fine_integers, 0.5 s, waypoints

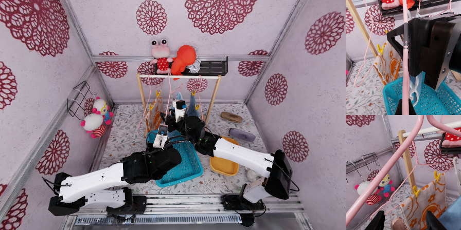R 321 90 378, 76 64 -3, 62 -75 -23, 50. L 207 110 348, 95 -7 -30, -12 -98 -16, 3. Camera -129 63 896, 64 0 -76, -1 -100 0
32083,8967,37774,-18413,-4433,-16417,5024,20688,10995,34780,-24716,3057,-18195,328

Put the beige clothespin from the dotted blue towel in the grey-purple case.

32789,7769,37162,-19245,-3285,-16707,4482,20688,10995,34780,-24724,3063,-18192,0
